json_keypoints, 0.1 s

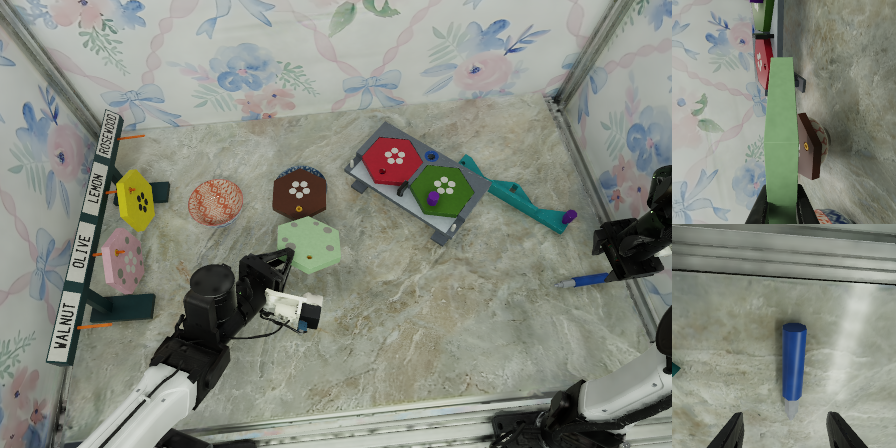R 270 -469 76, 1 3 -100, -100 -7 -1, 52. L 307 123 164, 73 -58 -37, -29 23 -93, 15. Camera 3 52 853, 47 -2 -88, -9 -100 -2
{"right": {"points": [269.3, -472.2, 195.6, 306.1, -466.4, 75.9, 234.2, -471.6, 75.3]}, "left": {"points": [220.0, 192.4, 208.8, 302.3, 127.2, 148.1, 312.6, 119.2, 180.6]}}

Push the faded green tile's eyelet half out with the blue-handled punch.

{"right": {"points": [267.6, -472.1, 193.6, 303.0, -469.1, 73.4, 230.3, -473.2, 73.9]}, "left": {"points": [219.8, 192.1, 208.8, 304.4, 125.3, 155.1, 310.2, 120.8, 173.7]}}
